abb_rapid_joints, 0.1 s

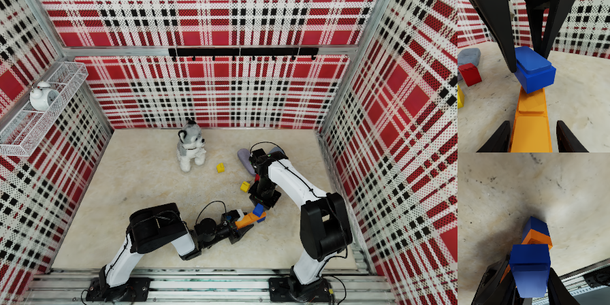R joints 21 97 75 -73 -6 55, 258 -189 102, -12 6 -99, -58 -82 2, 31. L joints -63 128 41 80 1 1, 225 -139 47, 44 -89 -14, -90 -44 0, 51. Camera -119 -73 887, 63 1 -78, 0 -100 -1
T_ROB_R: MoveAbsJ [21.3,96.9,75.1,-73.2,-5.8,55.4], vmax, fine, tool0;
T_ROB_R: g_MoveTo 30.7;
T_ROB_L: MoveAbsJ [-62.7,128.5,40.8,79.8,0.8,0.9], vmax, fine, tool0;
T_ROB_L: g_MoveTo 50.5;

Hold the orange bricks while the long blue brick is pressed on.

T_ROB_R: MoveAbsJ [21.9,92.1,72.1,-71.9,-8.5,71.2], vmax, fine, tool0;
T_ROB_R: g_MoveTo 0.0;
T_ROB_L: MoveAbsJ [-62.3,128.4,40.8,79.8,1.1,0.9], vmax, fine, tool0;
T_ROB_L: g_MoveTo 50.2;
